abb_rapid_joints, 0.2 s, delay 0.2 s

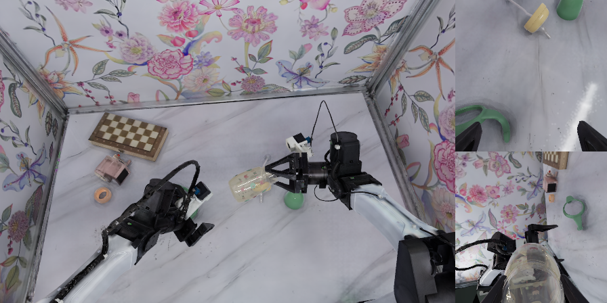R joints 4 97 55 4 -75 58, 355 -115 201, 14 98 -15, -10 -14 -99, 49. L joints -28 86 49 -17 23 22, 296 77 109, 32 -59 -74, -85 -52 5, 92. Camera 50 2 902, 47 -2 -88, -8 -100 -2
T_ROB_R: MoveAbsJ [3.7,96.9,55.4,3.7,-75.1,57.7], vmax, fine, tool0;
T_ROB_R: g_MoveTo 48.6;
T_ROB_L: MoveAbsJ [-27.7,85.6,48.9,-17.2,22.9,21.7], vmax, fine, tool0;
T_ROB_L: g_MoveTo 91.7;

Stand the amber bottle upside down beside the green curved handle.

T_ROB_R: g_MoveTo 42.6;
T_ROB_L: MoveAbsJ [-26.0,83.2,35.6,20.4,35.5,14.5], vmax, fine, tool0;
T_ROB_L: g_MoveTo 93.0;
